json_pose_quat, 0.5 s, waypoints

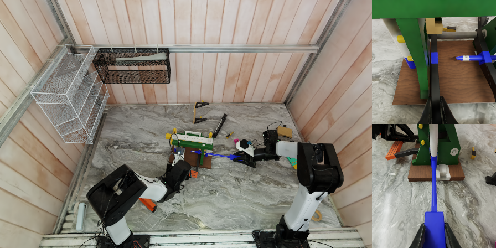R 350 -181 43, 17 85 -51, 98 -20 -1, 24. L 332 82 39, 83 -16 -53, -19 -98 0, 10. Camera -123 71 887, 63 -2 -78, -2 -100 0
{"right": {"position": [0.350, -0.181, 0.043], "rotation": [0.317, -0.672, -0.548, -0.383], "gripper": 0.024}, "left": {"position": [0.332, 0.082, 0.039], "rotation": [0.046, 0.870, -0.081, 0.483], "gripper": 0.010}}

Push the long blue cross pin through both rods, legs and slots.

{"right": {"position": [0.357, -0.163, 0.043], "rotation": [0.307, -0.675, -0.546, -0.389], "gripper": 0.000}, "left": {"position": [0.332, 0.083, 0.040], "rotation": [0.044, 0.871, -0.078, 0.484], "gripper": 0.000}}
